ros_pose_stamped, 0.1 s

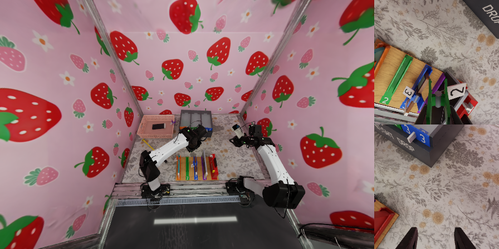R 290 -275 204, 56 32 -76, 50 -87 0, 45. L 234 29 200, 23 -13 -96, 50 -83 23, 23. Camera -119 87 893, 63 -2 -77, -3 -100 0
right_pose: {position: {x: 0.2900, y: -0.2751, z: 0.2043}, orientation: {x: -0.907, y: -0.242, z: -0.332, w: 0.090}}
right_gripper: {position: 0.0450}
left_pose: {position: {x: 0.2341, y: 0.0290, z: 0.2001}, orientation: {x: 0.953, y: 0.272, z: 0.095, w: 0.094}}
left_gripper: {position: 0.0225}

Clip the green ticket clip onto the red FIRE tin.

right_pose: {position: {x: 0.2900, y: -0.2750, z: 0.2042}, orientation: {x: -0.907, y: -0.242, z: -0.332, w: 0.091}}
right_gripper: {position: 0.0459}
left_pose: {position: {x: 0.2101, y: -0.0072, z: 0.2092}, orientation: {x: 0.968, y: 0.200, z: 0.108, w: 0.107}}
left_gripper: {position: 0.0152}
